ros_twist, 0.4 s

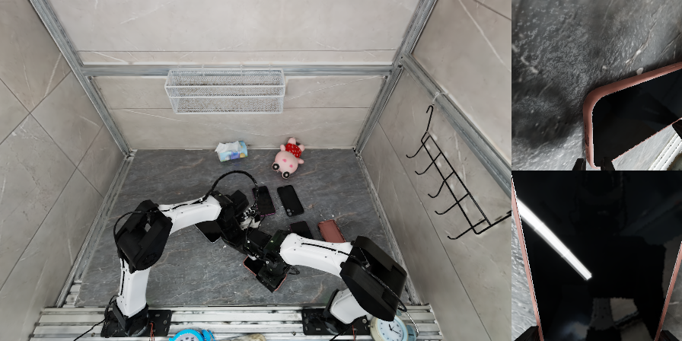R 133 -125 24, -1 -1 -100, 77 -64 0, 71. L 215 -22 35, -37 -40 -84, -55 -64 54, 12. Camera -117 -57 888, 64 -1 -77, -1 -100 0

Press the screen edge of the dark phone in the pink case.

right_twist: {linear: {x: 0.001, y: 0.002, z: 0.000}, angular: {x: 0.01, y: 0.00, z: 0.00}}
right_gripper: {position: 0.071}
left_twist: {linear: {x: -0.003, y: -0.003, z: -0.007}, angular: {x: 0.00, y: 0.00, z: 0.00}}
left_gripper: {position: 0.011}
